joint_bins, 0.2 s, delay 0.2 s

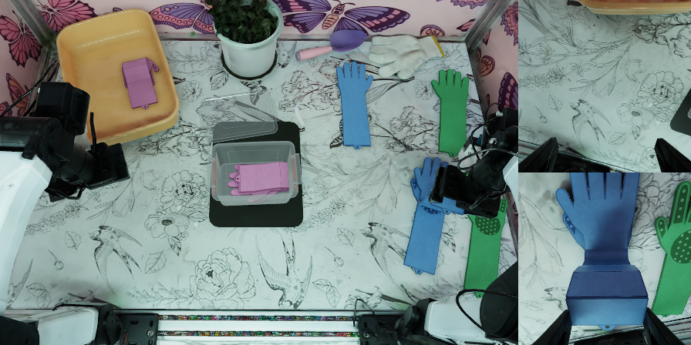R joints -19 90 66 -68 0 0, 248 -389 104, -2 1 -100, -33 -94 0, 66. L joints -2 82 74 -74 -4 -22, 269 305 174, 15 5 -99, 34 -94 0, 91. Camera 5 5 864, 38 0 -93, 0 -100 1

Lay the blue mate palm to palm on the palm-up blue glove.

128 116 102 142 128 128 141 128 128 128 128 128 128 255
